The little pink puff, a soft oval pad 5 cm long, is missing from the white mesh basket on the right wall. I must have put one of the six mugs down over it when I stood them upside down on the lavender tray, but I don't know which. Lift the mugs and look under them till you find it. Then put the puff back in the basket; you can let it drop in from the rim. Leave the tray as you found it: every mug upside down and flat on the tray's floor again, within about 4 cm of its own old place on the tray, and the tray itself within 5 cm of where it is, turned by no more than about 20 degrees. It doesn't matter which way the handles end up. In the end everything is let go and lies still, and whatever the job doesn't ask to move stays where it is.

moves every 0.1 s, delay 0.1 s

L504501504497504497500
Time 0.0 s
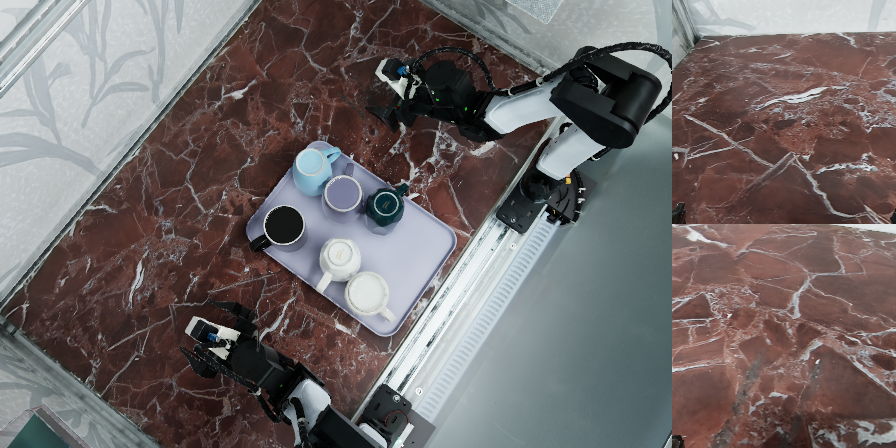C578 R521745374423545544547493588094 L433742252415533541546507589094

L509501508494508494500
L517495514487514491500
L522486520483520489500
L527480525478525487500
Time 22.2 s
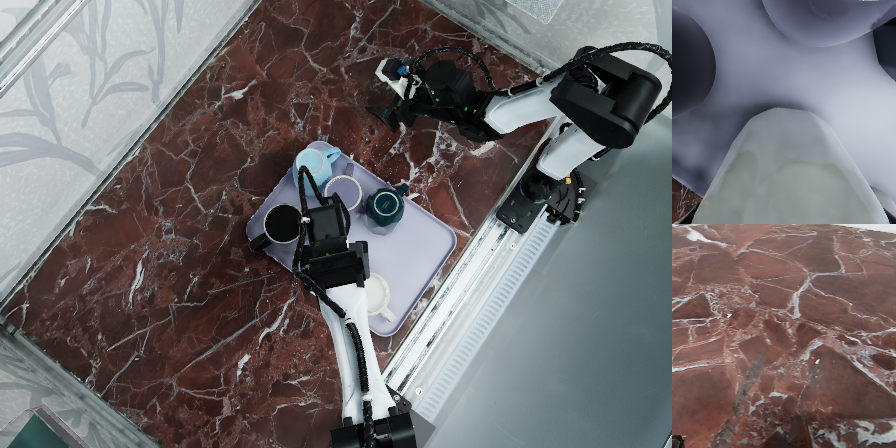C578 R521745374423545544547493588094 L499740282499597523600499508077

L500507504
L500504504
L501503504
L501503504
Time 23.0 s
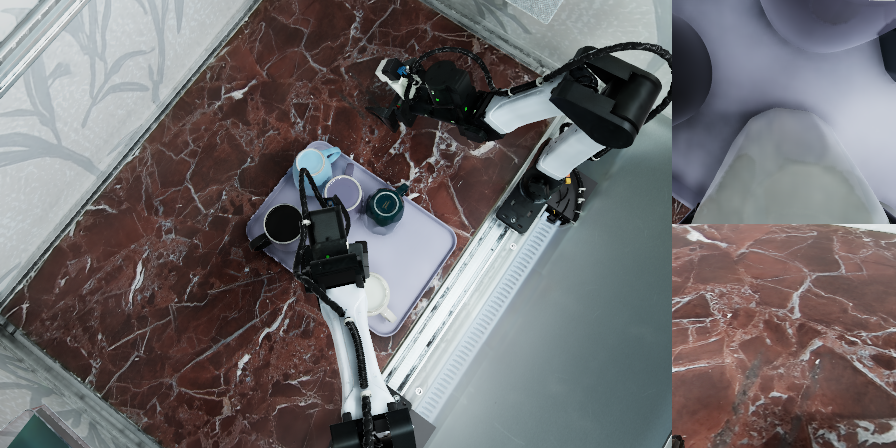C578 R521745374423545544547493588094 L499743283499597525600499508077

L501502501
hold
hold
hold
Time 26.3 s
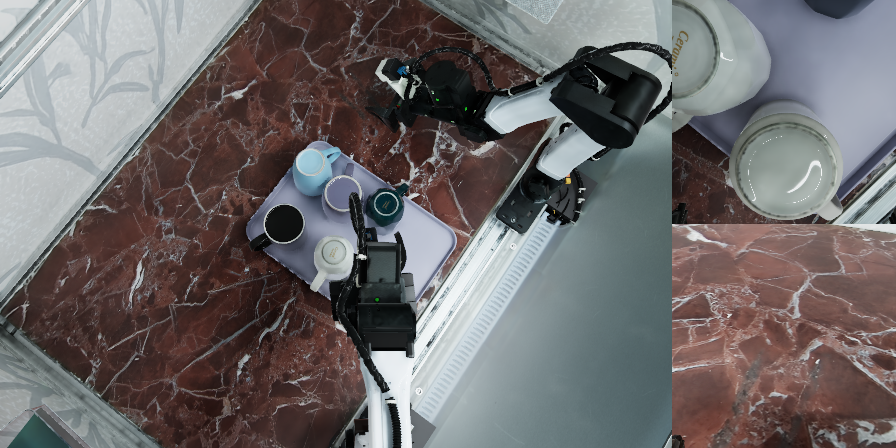C578 R521745374423545544547493588094 L515726266498597525599499511093

hold
L500506502
L500512504501500500500
L500526507503500500500
L500536512504500500500
L500542512504500500500
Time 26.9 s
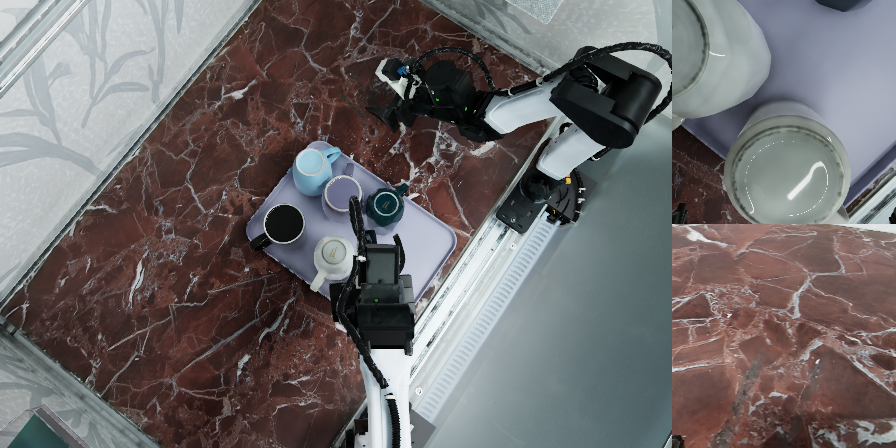C578 R521745374423545544547493588094 L515732265498597524599499511093

L500541514505500500500
L500533509503501500500
L500524503501501500500
L500511504
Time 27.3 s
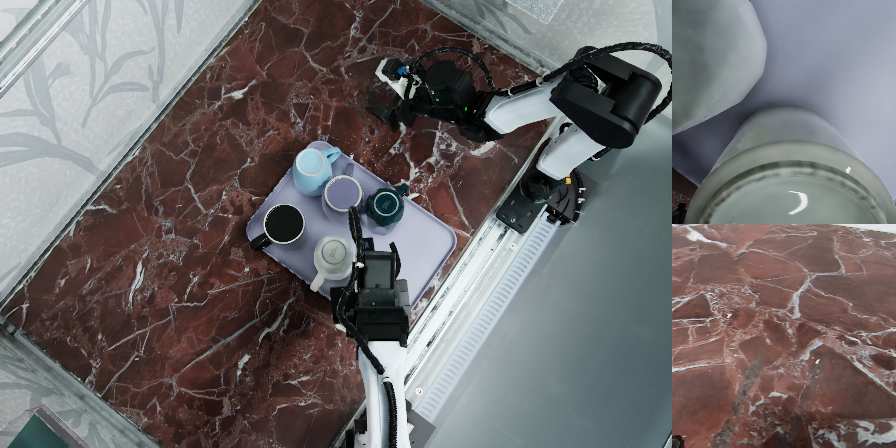C578 R521745374423545544547493588094 L515745265498597524599499511093

L500505505
L500502505
L500503503
L500503502
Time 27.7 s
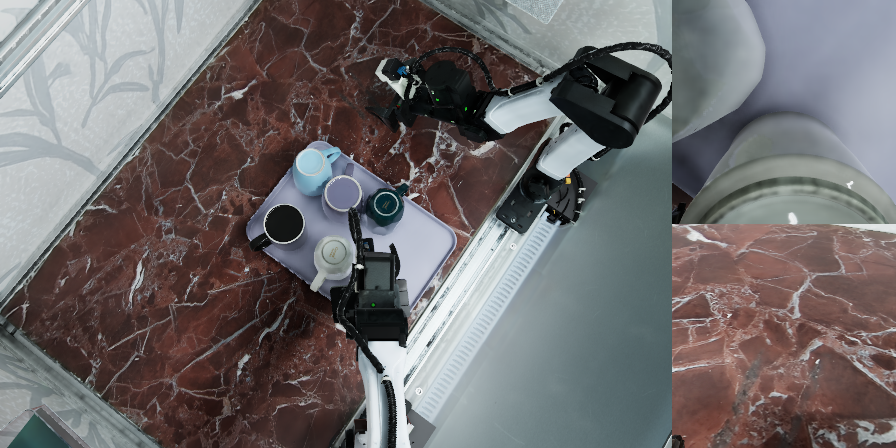C578 R521745374423545544547493588094 L515746265498597526599499511093

L500503501
L500503501
hold
hold
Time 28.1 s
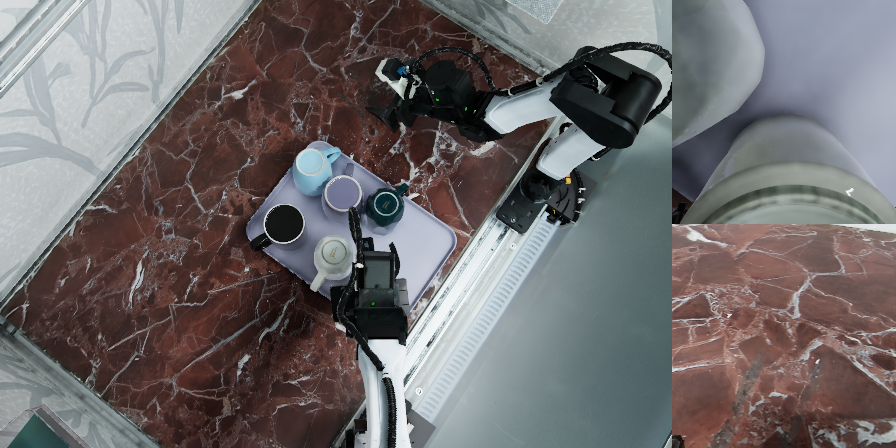C578 R521745374423545544547493588094 L515747266498597526599499511093

hold
hold
L500499500500500500473
L500499500500499500473
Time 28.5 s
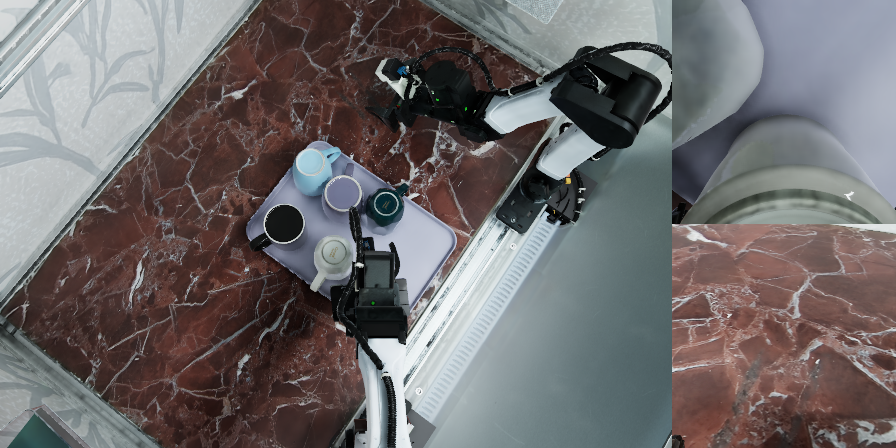C578 R521745374423545544547493588094 L515747266498597525599499510088

L500499500499499500483
L500499500499499500483
L500492497499499500483
L500486495
L499472484495500500490
L499458475493500500490
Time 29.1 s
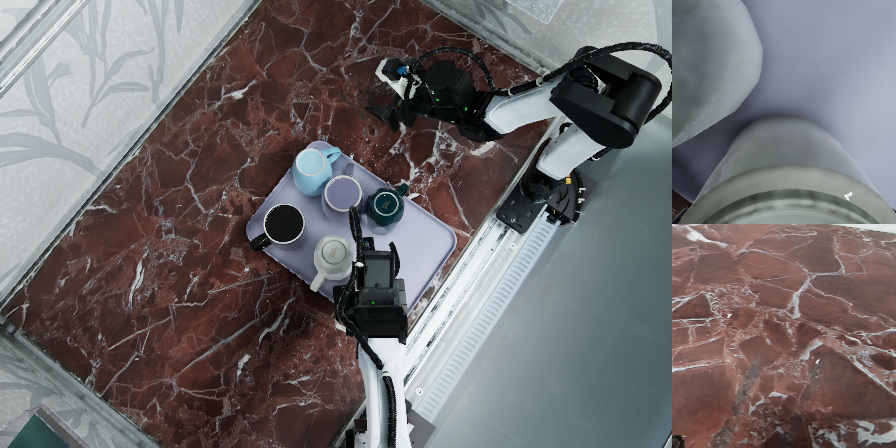C578 R521745374423545544547493588094 L515746265498597524599499510084

L498450465493500500490
L498450458493500500490
L499462469497500500490
L500474481499500500490
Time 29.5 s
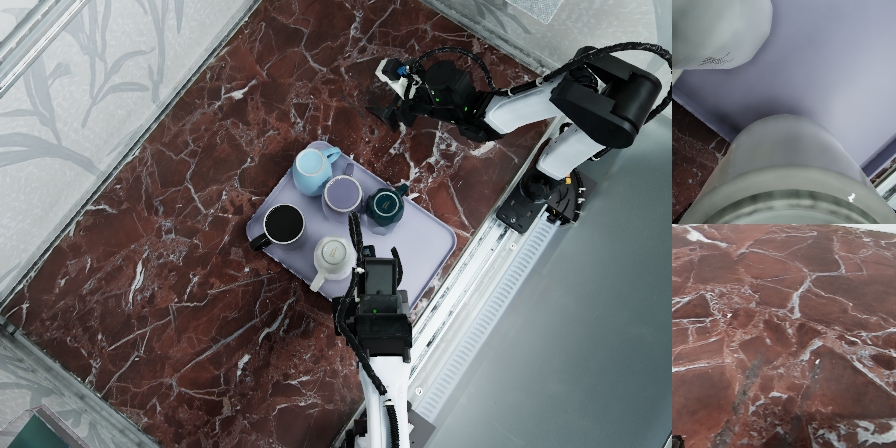C578 R521745374423545544547493588094 L514734257498598518599500511084

L500485491
L500489498
L501488501504500500490
L501488503504500500490
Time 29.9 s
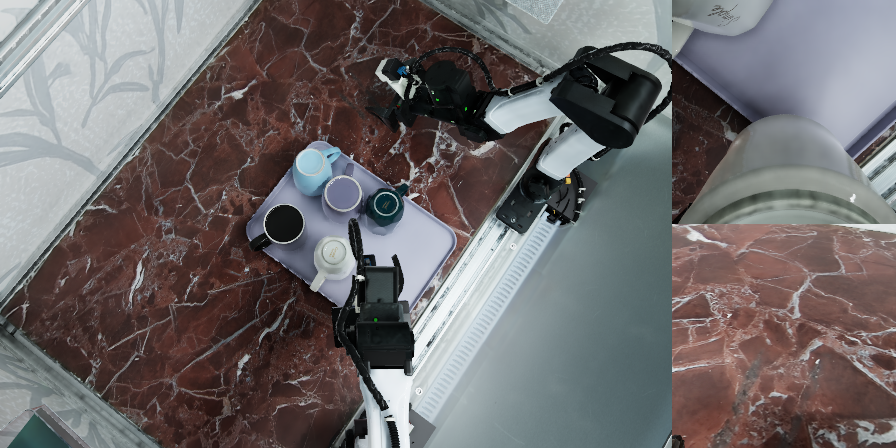C578 R521745374423545544547493588094 L514731253498599514599500511084

L501488504505500500490
L500488504505500500490
L500489503504500500490
L500493502
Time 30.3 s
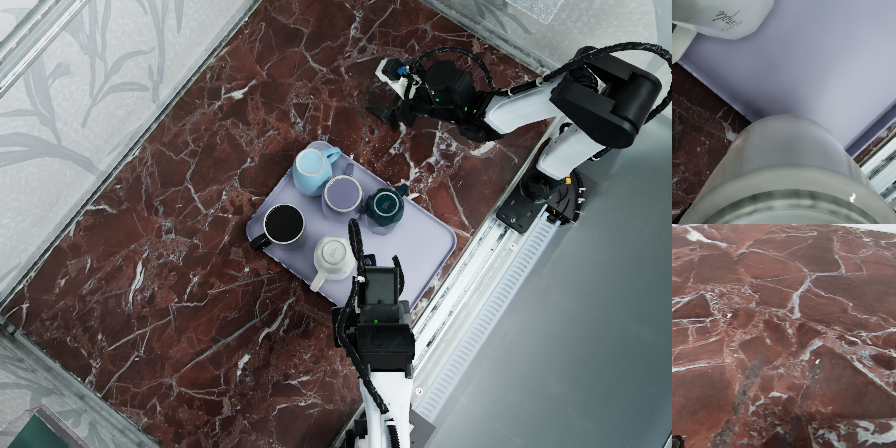C578 R521745374423545544547493588094 L514730253498599517599500511084

L501497501
hold
hold
hold
